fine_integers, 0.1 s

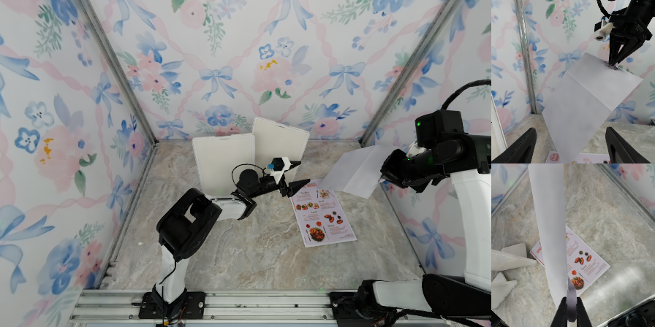R 284 -334 326, 42 -6 -90, -61 -76 -24, 8. L 350 -115 255, 23 -94 24, -97 -25 -5, 70. Camera -51 74 797, 63 0 -78, 0 -100 0
28428,-33448,32606,-27800,10548,-6531,822,34974,-11452,25549,11599,-9650,15477,7007

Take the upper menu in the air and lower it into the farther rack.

28605,-33500,32796,-23537,16348,-5910,0,33996,-15868,26435,10231,-10467,14197,6962
